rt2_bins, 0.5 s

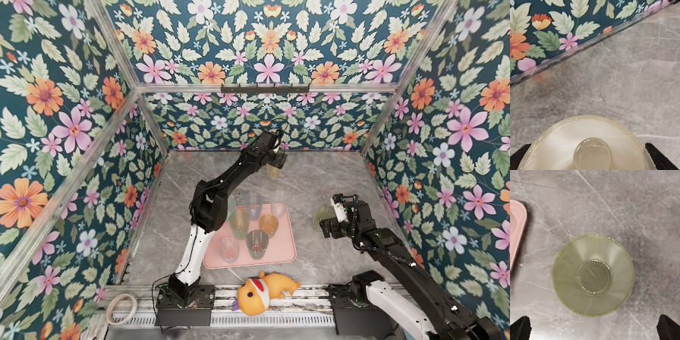R 237 -244 129, 60 15 -78, 24 -97 0, 92. L 536 -36 186, 63 -41 -66, -54 -84 0, 82. Camera -119 63 888, 63 0 -78, -1 -100 0

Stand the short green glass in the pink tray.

0 151 134 100 128 127 129 0 103 163 145 128 127 119 44
